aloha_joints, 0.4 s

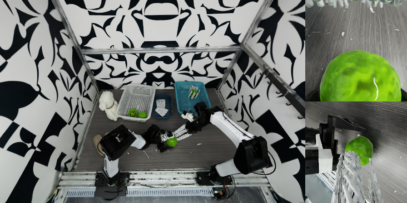R joints 15 85 66 -67 -35 -1, 232 -140 147, -9 57 -82, 28 -77 -57, 0. L joints -46 108 39 33 29 20, 224 -55 24, 12 -83 -54, -99 -14 0, 91. Camera -127 63 907, 63 0 -78, -1 -100 0
[-0.799, 1.883, 0.675, 0.575, 0.514, 0.355, 0.99, 0.270, 1.485, 1.160, -1.168, -0.608, -0.013, 0.00]

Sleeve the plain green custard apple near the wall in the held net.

[-0.799, 1.883, 0.675, 0.577, 0.512, 0.355, 0.64, 0.270, 1.485, 1.160, -1.168, -0.608, -0.013, 0.00]
